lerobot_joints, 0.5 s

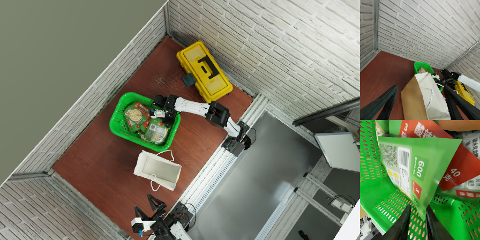R joints 19 120 95 -63 -27 -8, 364 -102 69, -12 44 -89, 42 -79 -45, 26. L joints -5 29 66 -48 9 -27, 185 258 393, 95 -23 -21, -11 -87 47, 88. Camera 171 26 1443, 11 -14 -98, -78 -62 0
{"right_j1.pos": 18.7, "right_j2.pos": 120.4, "right_j3.pos": 95.1, "right_j4.pos": -63.1, "right_j5.pos": -27.1, "right_j6.pos": -8.2, "right_grip.pos": 29, "left_j1.pos": -4.9, "left_j2.pos": 29.1, "left_j3.pos": 65.6, "left_j4.pos": -48.2, "left_j5.pos": 8.6, "left_j6.pos": -27.5, "left_grip.pos": 100}

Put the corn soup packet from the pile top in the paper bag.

{"right_j1.pos": 15.4, "right_j2.pos": 117.4, "right_j3.pos": 92.0, "right_j4.pos": -63.0, "right_j5.pos": -40.0, "right_j6.pos": -13.7, "right_grip.pos": 4, "left_j1.pos": -4.9, "left_j2.pos": 29.1, "left_j3.pos": 65.6, "left_j4.pos": -48.2, "left_j5.pos": 8.6, "left_j6.pos": -27.5, "left_grip.pos": 100}
